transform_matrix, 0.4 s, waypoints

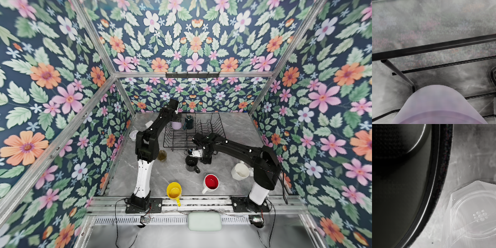R 237 -65 70, -1 -2 -100, 97 -26 -1, 36. L 567 143 122, 56 -11 -82, -17 -99 2, 69. Camera -48 64 801, 63 0 -77, -1 -100 0
right matrix: 0.259 0.966 -0.013 0.237 0.966 -0.259 -0.017 -0.065 -0.020 -0.008 -1.000 0.070; gripper: 0.036
left matrix: 0.815 -0.167 0.555 0.567 -0.128 -0.986 -0.109 0.143 0.566 0.017 -0.824 0.122; gripper: 0.069

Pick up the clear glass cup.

right matrix: 0.261 0.965 -0.011 0.237 0.965 -0.261 -0.020 -0.065 -0.022 -0.005 -1.000 0.070; gripper: 0.000
left matrix: 0.816 -0.164 0.554 0.567 -0.129 -0.986 -0.102 0.143 0.563 0.012 -0.826 0.120; gripper: 0.083
